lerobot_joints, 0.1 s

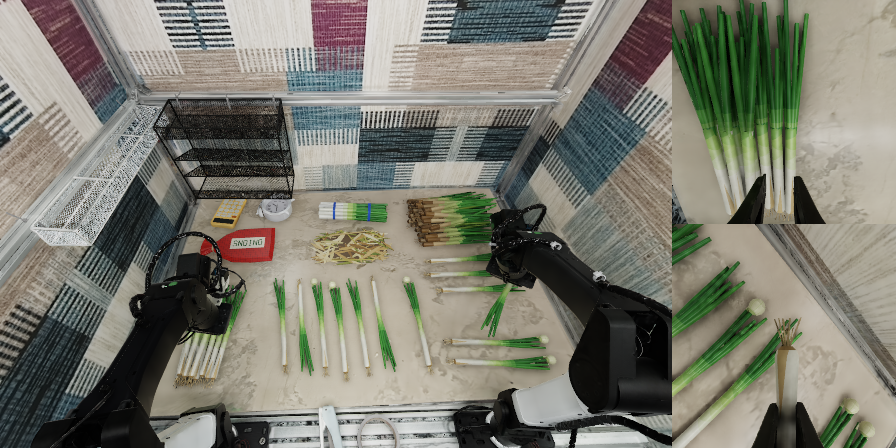R joints -5 89 63 -48 29 29, 316 -416 115, 18 -50 -84, -65 -70 28, 13. L joints 7 71 48 -56 -4 15, 231 342 92, 18 9 -98, -13 -98 -12, 21. Camera -45 51 798, 63 -1 -78, -4 -100 -1
{"right_j1.pos": -4.7, "right_j2.pos": 88.7, "right_j3.pos": 63.5, "right_j4.pos": -48.4, "right_j5.pos": 28.8, "right_j6.pos": 29.5, "right_grip.pos": 14, "left_j1.pos": 6.6, "left_j2.pos": 71.0, "left_j3.pos": 48.4, "left_j4.pos": -55.5, "left_j5.pos": -3.6, "left_j6.pos": 14.7, "left_grip.pos": 22}

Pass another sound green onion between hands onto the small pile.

{"right_j1.pos": 4.6, "right_j2.pos": 82.2, "right_j3.pos": 57.9, "right_j4.pos": -41.5, "right_j5.pos": 31.1, "right_j6.pos": 10.6, "right_grip.pos": 11, "left_j1.pos": 5.6, "left_j2.pos": 73.9, "left_j3.pos": 52.6, "left_j4.pos": -60.0, "left_j5.pos": 7.4, "left_j6.pos": 13.4, "left_grip.pos": 28}
